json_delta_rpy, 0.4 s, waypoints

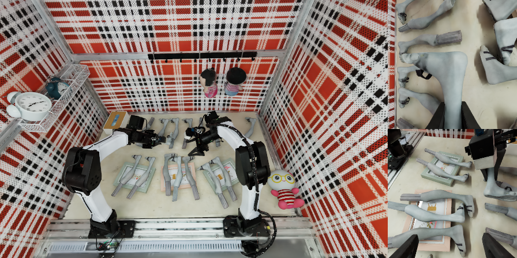R 334 -52 171, -14 82 -56, 99 15 -2, 80. L 421 124 108, 34 -54 -77, -87 12 -47, 17. Camera -128 -83 876, 64 1 -77, -1 -100 -2

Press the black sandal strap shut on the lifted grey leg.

{"right": {"position": {"x": 3.1, "y": 15.7, "z": 2.3}, "rotation": {"roll": 3.2, "pitch": 1.8, "yaw": 9.5}}, "left": {"position": {"x": -88.2, "y": -39.3, "z": 18.6}, "rotation": {"roll": 3.0, "pitch": -16.7, "yaw": -30.4}, "grip": 0.00}}
